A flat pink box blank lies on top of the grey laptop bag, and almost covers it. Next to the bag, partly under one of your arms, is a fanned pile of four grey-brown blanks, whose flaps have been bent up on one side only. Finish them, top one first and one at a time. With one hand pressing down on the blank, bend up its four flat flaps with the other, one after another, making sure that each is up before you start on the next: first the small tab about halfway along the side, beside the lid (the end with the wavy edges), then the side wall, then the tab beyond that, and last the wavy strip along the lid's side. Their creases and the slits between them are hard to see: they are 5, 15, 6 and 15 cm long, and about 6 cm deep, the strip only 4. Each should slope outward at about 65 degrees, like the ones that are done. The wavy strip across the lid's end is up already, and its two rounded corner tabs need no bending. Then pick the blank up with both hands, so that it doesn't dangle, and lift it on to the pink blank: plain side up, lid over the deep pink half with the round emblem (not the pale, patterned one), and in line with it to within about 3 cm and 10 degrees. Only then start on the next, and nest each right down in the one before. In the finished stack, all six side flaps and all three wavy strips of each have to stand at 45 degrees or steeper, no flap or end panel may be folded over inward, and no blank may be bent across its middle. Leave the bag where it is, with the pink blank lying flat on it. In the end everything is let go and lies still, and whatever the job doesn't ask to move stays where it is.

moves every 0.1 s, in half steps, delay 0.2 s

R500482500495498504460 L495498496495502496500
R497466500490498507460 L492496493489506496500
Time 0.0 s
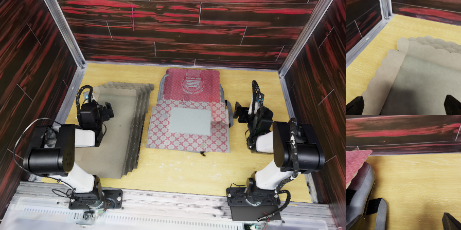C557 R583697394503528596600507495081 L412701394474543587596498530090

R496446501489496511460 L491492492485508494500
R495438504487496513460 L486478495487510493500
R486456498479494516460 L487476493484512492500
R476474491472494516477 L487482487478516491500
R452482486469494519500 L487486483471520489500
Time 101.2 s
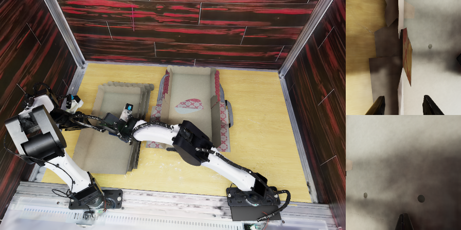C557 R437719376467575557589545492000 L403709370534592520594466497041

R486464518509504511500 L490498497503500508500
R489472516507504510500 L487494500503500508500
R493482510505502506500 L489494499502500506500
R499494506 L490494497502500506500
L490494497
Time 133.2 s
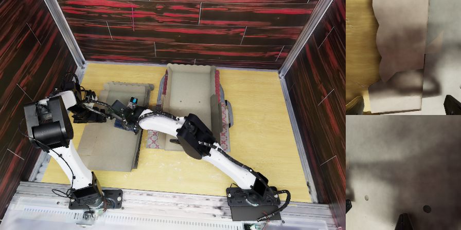C557 R440720382463583542589545491000 L409721385513598518599488495089

R499518496 L542426498501502489500
R501518494 L515418503504502479500
R499518496 L495416504504502469500
R499518496 L492448506504502456500
R499518496 L494486505505502451500
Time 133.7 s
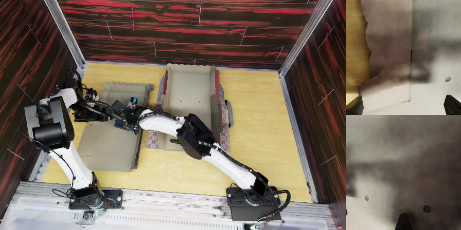C557 R440720382463583542589545491000 L410715384517597515598483495089

R499518496 L523490500503504448500
R501518494 L551466501503508445500
R499518496 L564428511508506458500
R499518496 L566408517513504470500
R501518494 L564416511513504480500
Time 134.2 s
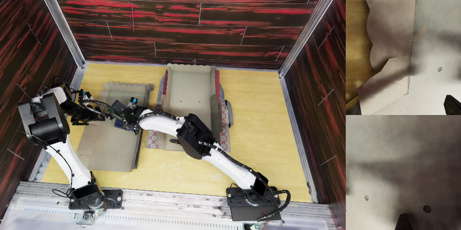C557 R440720382463583542589545491000 L411715383542590512591458498089

R501518494 L573418510511504481500
R501518494 L567426509512504483500
R501518494 L540440507510500487500
R499518496 L516448505510498490500
R501518494 L492436506510498507500
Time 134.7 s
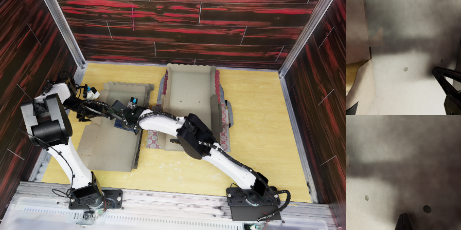C557 R440720382463582542589545491000 L420710384547587512588453495089

R501518494 L473420508513498520500
R500518493 L473422511513500520500
R500518493 L477430513515500516500
R501518494 L487446510512500509500
R501518494 L494458505508500504500
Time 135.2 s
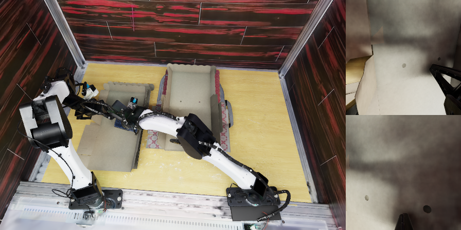C557 R440720382463582542589545491000 L417705384541590513591459495089

R501518494 L495458506510500503500
R500518493 L494456509511500501500
R501518494 L496460511512500503500
R501518494 L497468510510500503500
R501518494 L498484504
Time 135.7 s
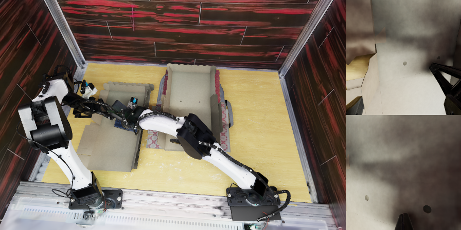C557 R440720382463582542589545491000 L417702384540591515592461494089

R501518494
R501518494 L502506499
R500518493 L500506500
R500518493 L500506500
R501518494 L500506500
R499518496 L502506499
R501518494 L502506499
R500518493 L502506499
R501518494 L500506497
R501518494 L502506496
R501518494 L484520492500498513500
R501518494 L467536487501498527500
R501518494 L450548478502498539500
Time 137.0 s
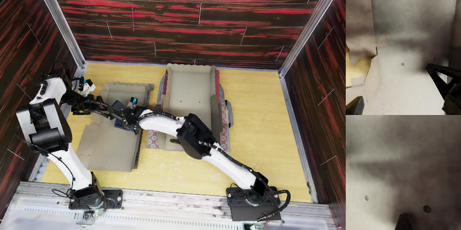C557 R440720382463582542589545491000 L417700385539591516592462494089

R501518494 L437544480507498545500
R500518493 L433536475512500536500
R500518493 L433530475512500526500
R501518494 L440526478512500516500
R501518494 L452520484511502511500
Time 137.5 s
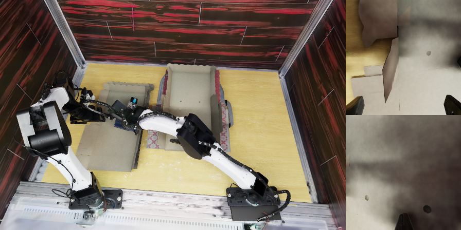C557 R440720382463582542589545491000 L409711376523596514597477496089

R501518494 L469506496510506510500
R501518494 L486506505510506510500
R501518494 L494508512510506510500
R501518494 L499514508508504507500
R500518493 L499512508508502507500
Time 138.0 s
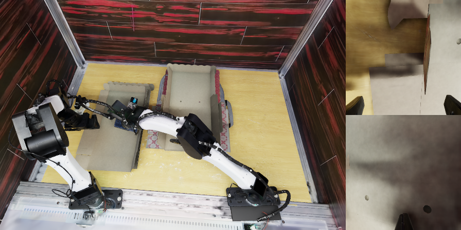C557 R440720382462582542589545491000 L404716372521597515598479496089

R500518493 L499508511508502507500
R500518493 L499510511505502506500
R501518494 L500512510505502506500
R501518494 L502516509504502505500
R501518494 L502516506
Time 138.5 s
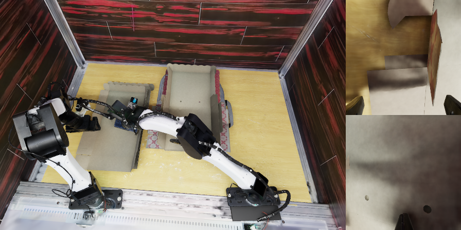C557 R440720382462582542589545491000 L404719373520596518598481495089

R501518494 L500512507
R501518494 L500508507
R501518494 L501510504
R500518493 L502510503
R501518494 L501510502
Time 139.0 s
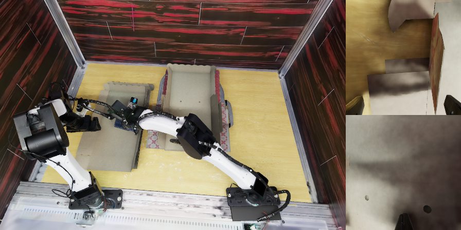C557 R440720382462582543589545491000 L404719373519596519598481495089

R501518494 L501508502
R501518494 L500506500
R500518493
R500518493
R501518494
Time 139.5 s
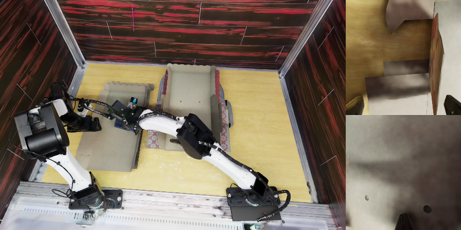C557 R440720382462582543589545491000 L404720373519597518598482494089

R501518494
R501518494
R501518494
R501518494
R500518493
R500518493
R501518494
R501518494 L513504500
R501518494 L528504501
R501518494 L533500500
R501518494 L536494498
R501518494 L535472496501502494500
R500518493 L532450493501500492500
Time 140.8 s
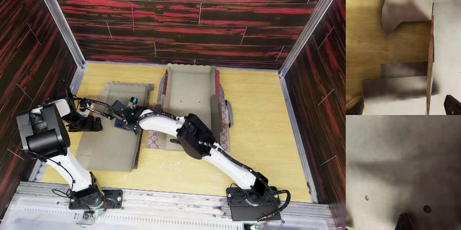C557 R440720382462582543589545491000 L406721374515597518599486494089

R500518493 L541434494501500492500
R501518494 L552420496503502490500
R501518494 L562424493501502489500
R501518494 L571434491499502486500
R501518494 L570450489498502484500
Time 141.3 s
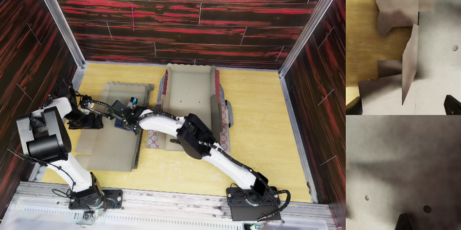C557 R440720382462582543589545491000 L409712374511597520599490495089

R500518493 L567462489498502484500
R500518493 L540462490499500486500
R500518493 L509454498503498490500
R501518494 L490438503505496494500
R501518494 L479426509506498495500
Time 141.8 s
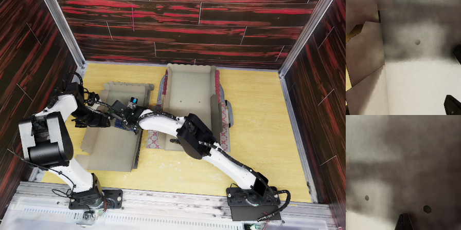C557 R440720382462582543589545491000 L418709372517598515598484493089

R501518494 L482436506508498497500
R501518494 L493454500506500495500
R501516494 L501468494505502496500
R500518493 L503472498505502496500
R500518493 L501472502508502497500
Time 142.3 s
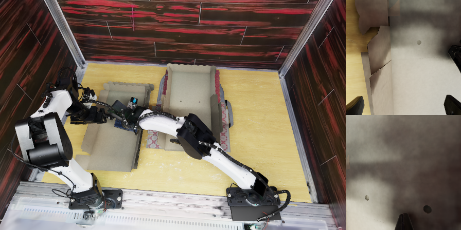C557 R440720382462582543589545491000 L415703373517597515599484494089

R500518493 L500472503508502497500
R501518494 L499474506509500498500
R501518494 L499480506
R501518494 L501490504
R501518494
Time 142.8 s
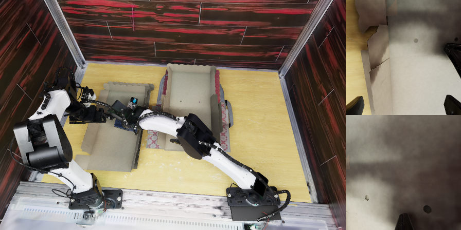C557 R440720382462582543589545491000 L415700373518597518598483493089

R501518494
R500518493
R500518493
R501518494
R501516494 L481514479
R501518494 L464528457498498501500
R500518493 L450540438497496500500
R500518493 L467532450
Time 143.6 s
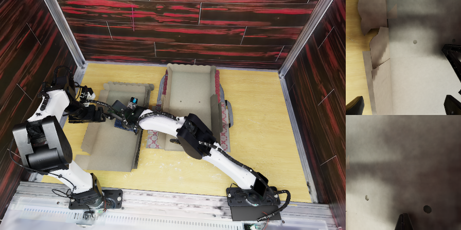C557 R440720382462582543589545491000 L411701369518597518598482496089

R500518493 L480526450
R501518494 L488524441504506502500
R501518494 L488528421503506500500
R501518494 L488522439
R501518494 L488522441503506500500
